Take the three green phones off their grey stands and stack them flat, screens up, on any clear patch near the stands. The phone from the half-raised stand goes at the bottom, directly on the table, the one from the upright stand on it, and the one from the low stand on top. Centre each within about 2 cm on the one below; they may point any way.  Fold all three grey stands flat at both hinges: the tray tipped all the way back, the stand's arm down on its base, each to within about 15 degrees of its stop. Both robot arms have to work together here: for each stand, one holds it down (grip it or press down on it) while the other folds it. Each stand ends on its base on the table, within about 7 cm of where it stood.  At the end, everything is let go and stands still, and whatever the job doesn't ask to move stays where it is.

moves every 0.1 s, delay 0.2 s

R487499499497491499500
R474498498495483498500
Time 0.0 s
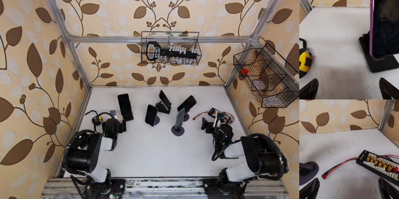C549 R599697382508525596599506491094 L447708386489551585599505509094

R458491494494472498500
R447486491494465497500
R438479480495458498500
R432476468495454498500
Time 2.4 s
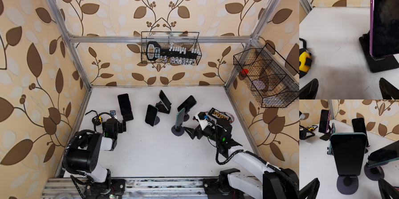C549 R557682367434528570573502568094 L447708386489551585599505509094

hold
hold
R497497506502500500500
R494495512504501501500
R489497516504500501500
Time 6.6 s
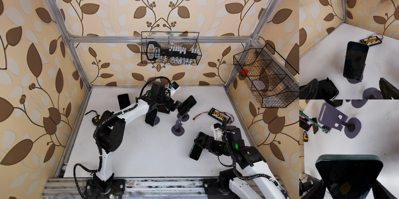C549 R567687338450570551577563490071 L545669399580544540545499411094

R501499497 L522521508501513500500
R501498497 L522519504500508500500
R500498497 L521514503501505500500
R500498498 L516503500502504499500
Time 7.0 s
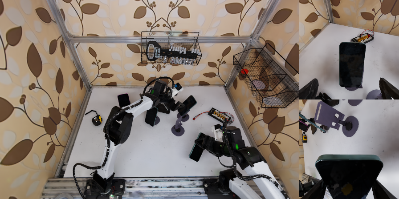C549 R568687337451571550577563486071 L551677403586544524529497404094

R499499498 L511495498503503499500
R498499498 L507491500503502498500
R498499498 L505490502503502498500
R498499499 L504490502503502498500
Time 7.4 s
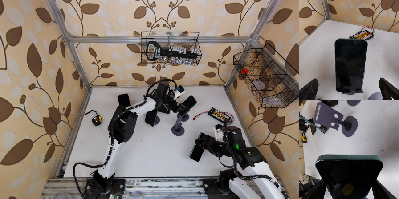C549 R568687336451572550577563485071 L555682403586546522526496404094

L504490502503502498500
L503494501502502499500
L503499499
L502501499
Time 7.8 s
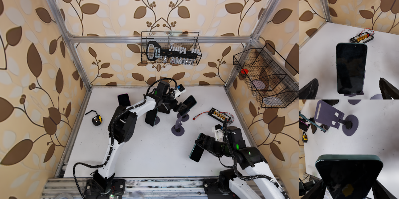C549 R568687336450571549576563486071 L555680403587544522526498403094

L501502499
L500501499
hold
hold
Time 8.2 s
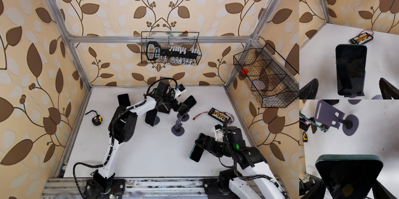C549 R568687336450571549576563486071 L556680404587544521525498403094

hold
L508502503504496500500
L516504506508491499500
L522510505507492500500
L522516504505493500500
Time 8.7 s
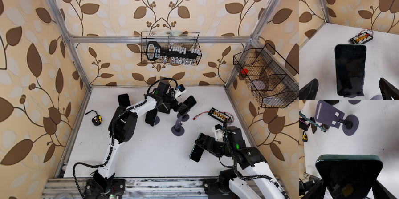C549 R568687336450571549576563486071 L557680403587544522525499403094

L517521508501494501500
L514518512500495500500
L514507515502495499500
L514501514503496498500
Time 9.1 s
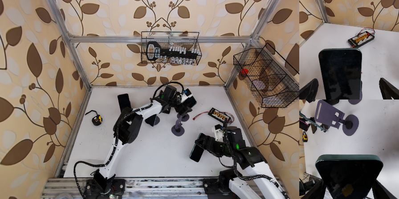C549 R568687336450571549576563486071 L565686401586545524526503403094

L509501511502496499500
L505501507501497499500
L501499506500497499500
L499497506500496499500
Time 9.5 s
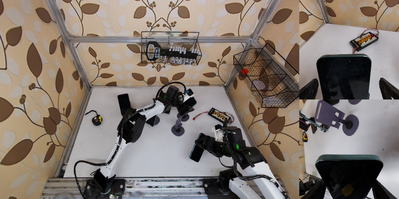C549 R568687336450571549576563486071 L569688404586544526527504404094

L499498506500496499500
L498499506500496499500
L499499505501497499500
L499499504
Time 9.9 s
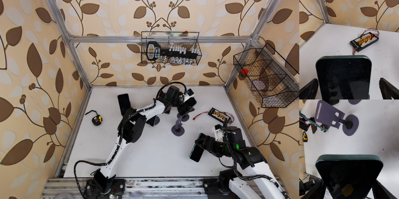C549 R568687336450571549576563486071 L569688404586544526528504404094

L499499503
hold
hold
L499502499
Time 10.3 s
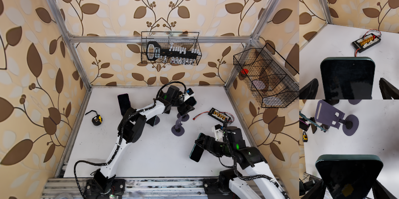C549 R568687336450571549576563486071 L569687405586543529530505405094

L499503499
L499503499
L499502499
L500502499
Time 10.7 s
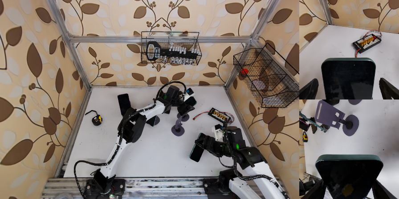C549 R568687336450571549576563486071 L569687405586543529530505405094

hold
hold
hold
L500500500499500500460
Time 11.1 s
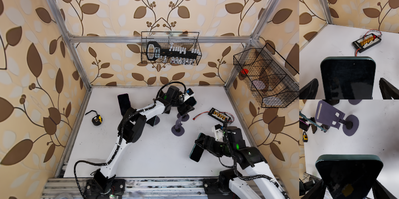C549 R568687336450571549576563486071 L569687405586543529530505405094

L500500500499500500460
L500500499500500500460
L500499499500500500460
L500499499499500500460
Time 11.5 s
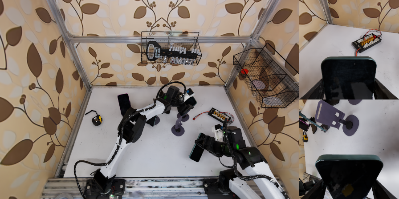C549 R568687336450571549576563486071 L569687405585543529530505405070

L499499500499500500460
L502497499498500502490
L505495499496500503490
L508485500496500503490
L511476501
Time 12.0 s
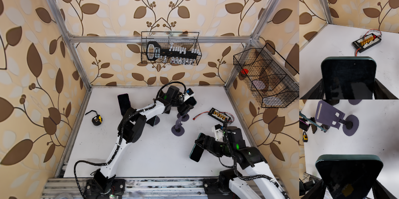C549 R568687336450571549576563486071 L569687405585544529530504405070

L507457499501498499490
L502441497504497497490
L495432492506493497490
L490418487507490497490
